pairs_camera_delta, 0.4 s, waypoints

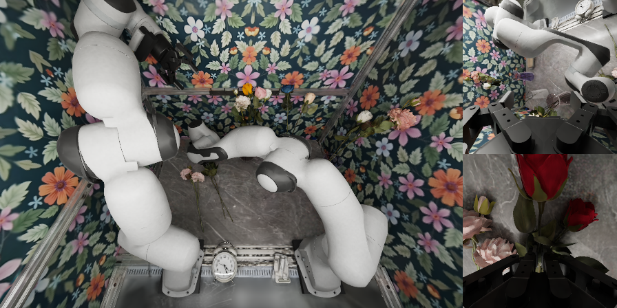R -156 62 1024, 5 63 77, 84 -45 31, 5. L -158 -272 602, 65 67 37, -74 41 54, 85. Camera 916, 0 -61 -79

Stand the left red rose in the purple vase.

R: position x=+116 y=-49 z=-102 rotation rx=+15.2 ry=+8.5 rz=+5.5 grip=-5 | L: position x=+0 y=+0 z=+0
